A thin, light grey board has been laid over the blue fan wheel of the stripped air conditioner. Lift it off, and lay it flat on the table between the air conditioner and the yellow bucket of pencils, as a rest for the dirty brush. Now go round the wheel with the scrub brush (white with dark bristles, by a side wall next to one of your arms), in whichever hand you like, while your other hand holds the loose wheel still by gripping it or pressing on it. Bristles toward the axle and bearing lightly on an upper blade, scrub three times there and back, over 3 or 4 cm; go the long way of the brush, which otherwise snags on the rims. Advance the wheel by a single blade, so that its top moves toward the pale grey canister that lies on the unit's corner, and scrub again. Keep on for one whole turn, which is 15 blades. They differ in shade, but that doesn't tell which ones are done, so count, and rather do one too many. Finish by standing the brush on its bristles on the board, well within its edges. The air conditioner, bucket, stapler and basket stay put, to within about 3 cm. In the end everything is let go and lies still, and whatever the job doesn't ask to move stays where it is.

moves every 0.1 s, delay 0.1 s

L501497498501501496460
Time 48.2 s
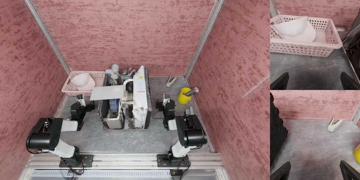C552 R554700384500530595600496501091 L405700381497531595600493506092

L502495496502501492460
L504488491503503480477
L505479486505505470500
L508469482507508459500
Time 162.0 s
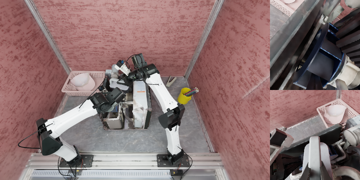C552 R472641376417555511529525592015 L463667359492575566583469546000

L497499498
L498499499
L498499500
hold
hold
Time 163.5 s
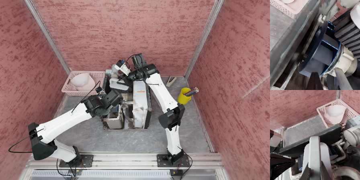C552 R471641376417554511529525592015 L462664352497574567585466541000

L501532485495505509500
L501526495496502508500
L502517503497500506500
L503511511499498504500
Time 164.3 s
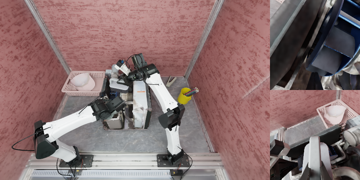C552 R471641376417554512529524593015 L462674349492578562588477541000

L503486519504496497500
L503487520503496497500
L503488521503495497500
L502494520502495499500
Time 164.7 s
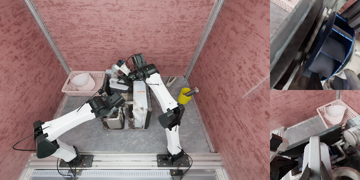C552 R471641376417554512529525593015 L462669354493576564586472543000

L502500518501496500500
L501508514499497502500
L501511512499497503500
L502509510499498503500
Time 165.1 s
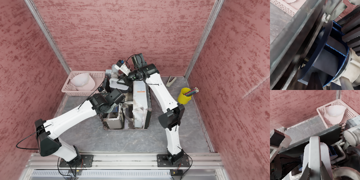C552 R471641376417554512529525593015 L462668357491576565584471546000

L502509509499498503500
L501507508
L501505508
L501505509
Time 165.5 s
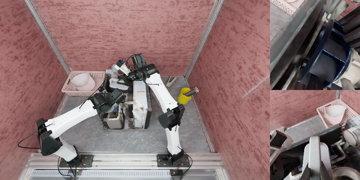C552 R471641376417554512529525592015 L462669357491576564584472546000

L501505508
L501506508
L501506507
L501506507
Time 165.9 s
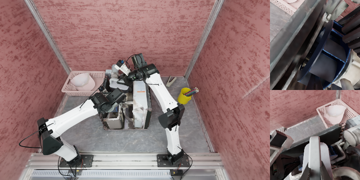C552 R471641376417554512529525592015 L462668357490577564584473546000

L501506507
L501506507
L501506507
L501506507
R500506499 L501506507
R500513497 L501506507
R501518496 L501506507
R503512494 L501506507
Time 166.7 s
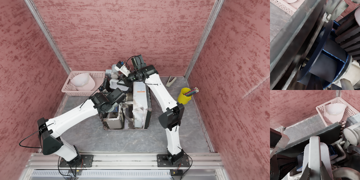C552 R471646377417555511529526592015 L462668358490576564584473546000

R494504496 L501507506
R484505499 L501507506
R474505503 L501507506
R468505505 L501507506
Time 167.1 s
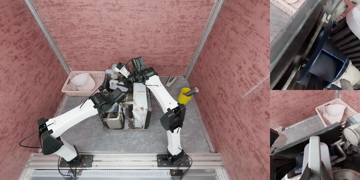C552 R469646377416554513529524593015 L462668358490576564584473546000

R488505501 L501507506
R510503495 L501507506
R526502490498501498490 L501507506
R534502485497501498490 L501507506
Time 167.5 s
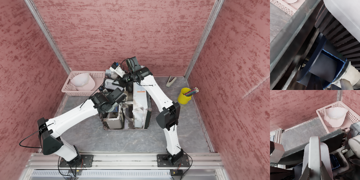C552 R464646378416552513528523593015 L462668358490576564584473546000

R519504490497501498490 L501507506
R499505494498499498490 L501507506
R481505499 L501507506
R472505502 L501507506
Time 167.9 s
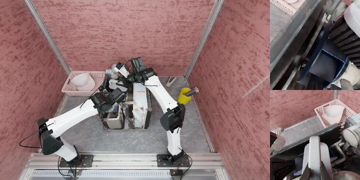C552 R468646378416553514530523592015 L462668358490576564584473546000

R488504498 L501507506
R509503493498500498490 L501507506
R527502488497501498490 L501507506
R535502484497500498490 L501507506
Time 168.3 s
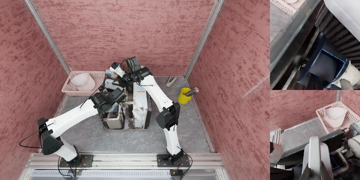C552 R463646378416552513529522593015 L462668358490576564584473546000

R520503489497500498490 L501507506
R498505494497499498490 L501507506
R480505498498498498490 L501507506
R471504501 L501507506
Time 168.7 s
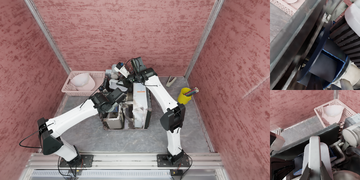C552 R469646378417553514531523592015 L462668358490576564584473546000

R488504498 L501507506
R510504493497500498490 L501507506
R527502488497501498490 L501507506
R536502485497500498490 L501507506
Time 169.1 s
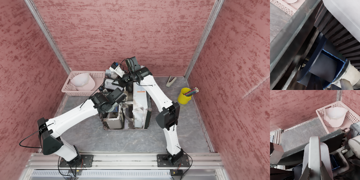C552 R463646378416553513529523593015 L462668358490576564584473546000

R530491488497500498490 L501507506
R518479492498499498490 L501507506
R507480492 L502503505501499499500
R503488492499497500490 L502500504502500498500
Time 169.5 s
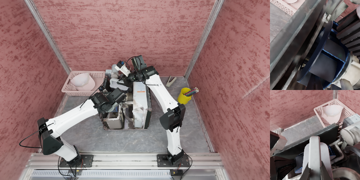C552 R471642378417553516532523592015 L462668358490576564584473546000

R503506490496497498490 L502497502502500498500
R503511492495497498490 L503495501503500497500
R502509494497497498490 L503495501503500497500
R501507495498497499490 L502495501503500497500
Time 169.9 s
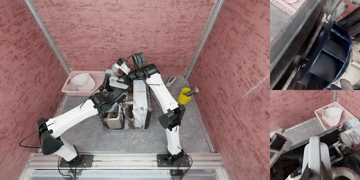C552 R472639377417554515531523592015 L462668358490576564584473546000

R501506496498498499490 L502495502503500497500
R500505498 L502495502503500497500
R500503499 L502495501503500497500
L502495501503500497500
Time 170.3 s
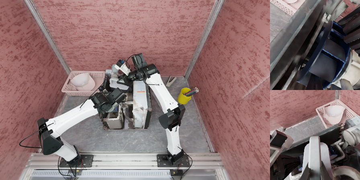C552 R472640376417555513530524592015 L462668358490576564584473546000

L502496501502500498500
L501497499
L499498498
L499499497
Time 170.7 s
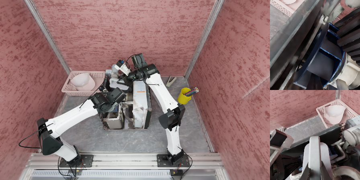C552 R472641376417555512530524592015 L463667359491575566584469546000

L499499497
L498499497
L498499498
L498499498
L499500498
L499500498
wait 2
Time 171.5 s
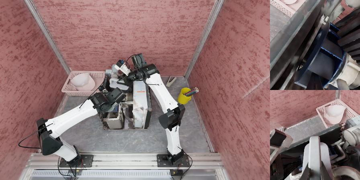C552 R472641376417555512530524592015 L462667358491575566584470546000

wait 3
L501497498501501499500
R499500500 L501494496501502498500
L500492493502502497500
L500492491502502497500
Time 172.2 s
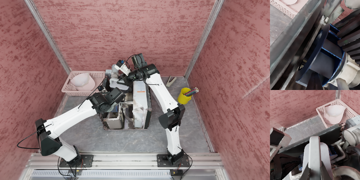C552 R472641376417555512530524592015 L462666358492574566583469546000

L502495488501503498500
L504497488501504498500
L503507484499505501500
L502516480497506503500
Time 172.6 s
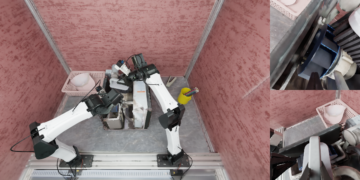C552 R472641376417555512530524592015 L462663354496573568584466542000

L503525481495506506500
L504531484494505508500
L503527494495502507500
L503521502496500506500
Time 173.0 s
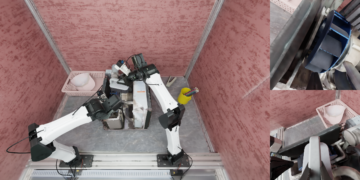C552 R472641376417555512530524592015 L461668349495576565588472539000

L503517509497498504500
L503515511497498504500
L503508513499497502500
L503501515500497500500
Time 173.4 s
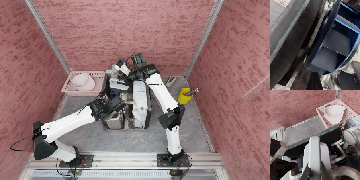C552 R472641376417555512530524592015 L462672349492577563589476540000

L504493517502496497500
L504489517503496496500
L503489518503496496500
L504489519503496496500
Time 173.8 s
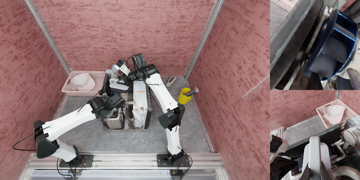C552 R472641376417555512530524592015 L462670353492576564586473543000

L504495519501496498500
L504501518500496500500
L503509515499497502500
L502514511497498503500
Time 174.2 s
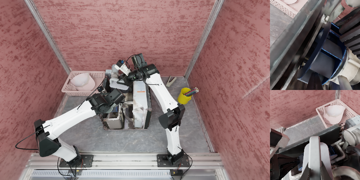C552 R472641376417555513530524592015 L462667357491575566584470545000

L502512508498499502500
L502511507
L502510506
L503509505
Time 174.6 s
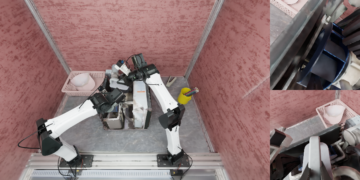C552 R472641376417555513530524592015 L461668358490575565584471546000

L503509505
L503508505
L503508505
L503508505
L503508505
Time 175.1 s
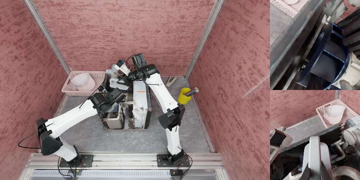C552 R472641376417555513530524592015 L461668358490575565584472546000

L503508505
L503508505
L503508505
L503508505
R500507499 L503508505
R500513498 L503508505
R501515496 L503508505
R502504495503500502490 L503508505
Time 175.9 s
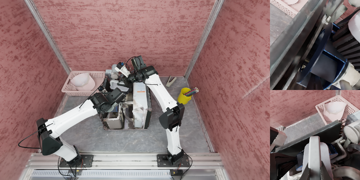C552 R471646377418555511530526592015 L461668358490575565584471547000

R492504497 L503509504
R482504501 L503509504
R474504504 L503509503
R468504506 L503509503
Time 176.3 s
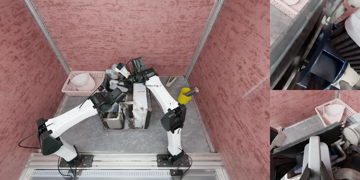C552 R470646377417553514530523593015 L461667358489575565584471547000

R486504501 L503509503
R507501495 L503509503
R524501490497501498490 L503509503
R532501486497500498490 L503509503
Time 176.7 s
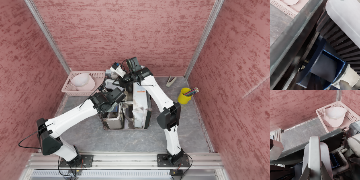C552 R464646378416552513529523593015 L461667358489575565584471547000

R518503490497500497490 L503509503
R498504495498499498490 L503509503
R481504500 L503509503
R472504503 L503509503
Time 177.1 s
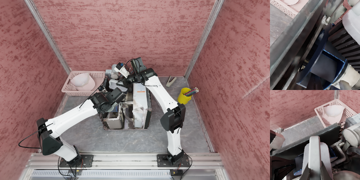C552 R469646378416553514531524592015 L461667358489575565584471547000

R487503499 L503509503
R507501494497500498490 L503509503
R524501489497501498490 L503509503
R532501485497500498490 L503509503
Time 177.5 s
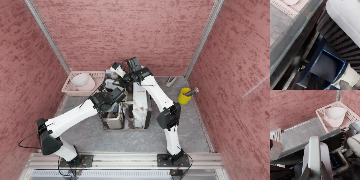C552 R464646378416552513529523593015 L461667358489575565584471547000

R519502489497500497490 L503509503
R499504495497499497490 L503509503
R480504500498498498490 L503509503
R472504504 L503509503
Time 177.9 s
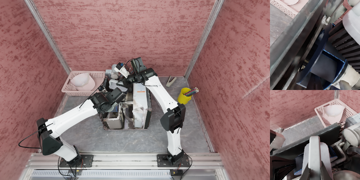C552 R468646378417553514530524592015 L461667358489575565584471547000

R487503499 L503509503
R508501493 L503509503
R525501488498501498490 L503509503
R533501484497500498490 L503509503
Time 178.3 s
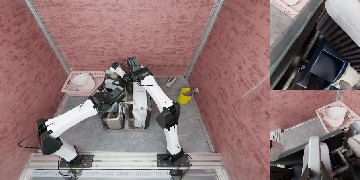C552 R464646378416552513529523593015 L461667358489575565584471547000

R528490488497500498490 L503509503
R518478494498499498490 L503509504
R507479495 L503505502
R502485494 L504502501500501499500
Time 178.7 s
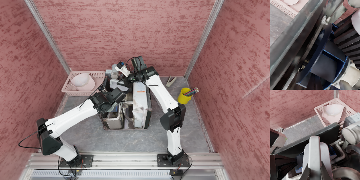C552 R471641378417553515531523592015 L462667358489575565584472547000

R504500493497498498490 L504499500
R503504494497498498490 L504497498501501497500
R501501497 L504497499501501497500
R501498497 L504497499
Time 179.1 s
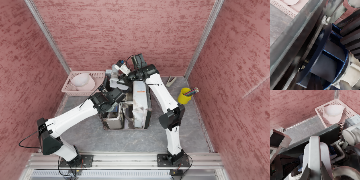C552 R472642376418555513531525592015 L462667358489575565584472547000

R501497498 L504497499
R500497499 L504497499
R500497499 L504497499
R500497500 L504497499
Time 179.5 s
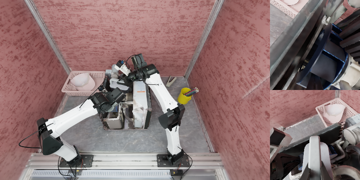C552 R472641376418555513530524592015 L462667358489575565584472547000

L504497499
L503498498
L501499498
L499499497
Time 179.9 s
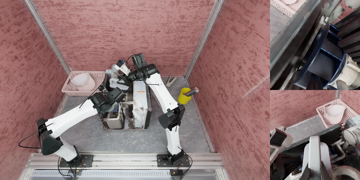C552 R472641376417555512530524592015 L463667359491575566583469546000

L499499498
L499499498
L498499498
L498499498
L498499498
L498499498
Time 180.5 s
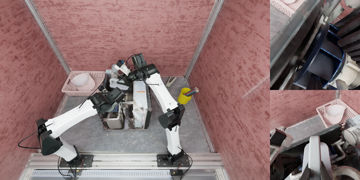C552 R472641376417555512530524592015 L463667359492575566583469546000

L497499499
L497496497501500501500
R499500500 L497494494501501500500
L498491491502502499500
L498490489502502499500
L499492488502503499500
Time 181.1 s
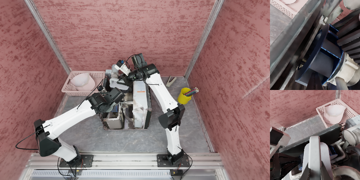C552 R472641376417555512530524592015 L462665357494574567583467545000

L499494488501503499500
L499504484500504502500
L501512480498505504500
L501523481496506507500
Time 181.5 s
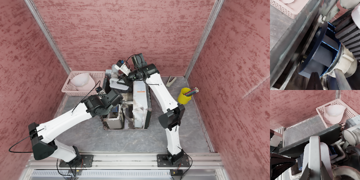C552 R472641376417555512530524592015 L462664353497574567584466541000

L500529485495505509500
L499524495496501508500
L501516503497500506500
L503510509498498504500
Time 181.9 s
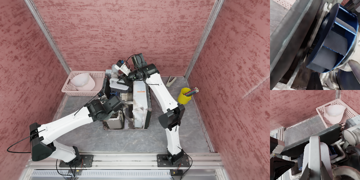C552 R472641376417555512530524592015 L462671348495577564588473539000

L502510512498497504500
L503503513500497502500
L501496515501496500500
L501490516503496498500
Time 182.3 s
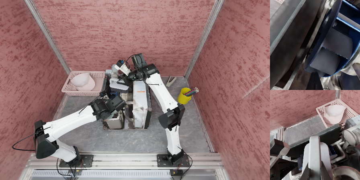C552 R472641376417555512530524592015 L462673350492578563588476541000

L501486517503496497500
L501487518503496497500
L501487519503495498500
L501494518502496499500
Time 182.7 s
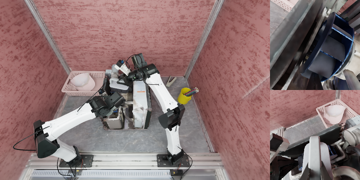C552 R472641376417555512530524592015 L462668355493576565585470544000

L501500517501496501500
L500507514499497503500
L501509512499497503500
L500509509499498503500
